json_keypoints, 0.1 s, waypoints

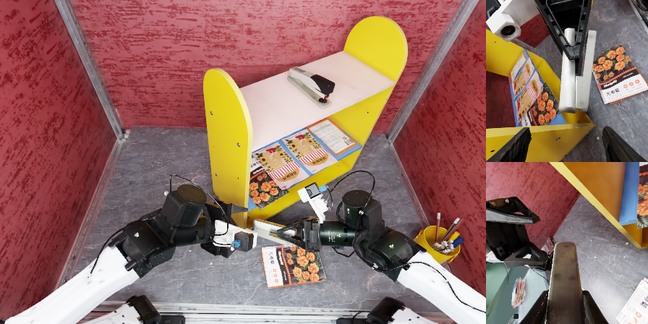R 176 -46 238, 18 92 -35, 55 -39 -74, 29. L 182 60 256, 38 -77 -52, -75 8 -66, 67. Camera -133 64 871, 64 -1 -77, 1 -100 2
{"right": {"points": [154.9, -156.6, 279.7, 162.9, -36.7, 256.0, 189.8, -55.7, 219.6]}, "left": {"points": [137.2, 152.6, 318.6, 149.6, 63.7, 227.8, 215.2, 57.1, 285.2]}}

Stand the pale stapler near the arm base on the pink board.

{"right": {"points": [146.8, -164.8, 314.8, 168.2, -52.1, 278.4, 179.8, -60.5, 264.5]}, "left": {"points": [133.0, 180.2, 322.5, 146.2, 93.5, 229.7, 214.1, 89.0, 284.8]}}
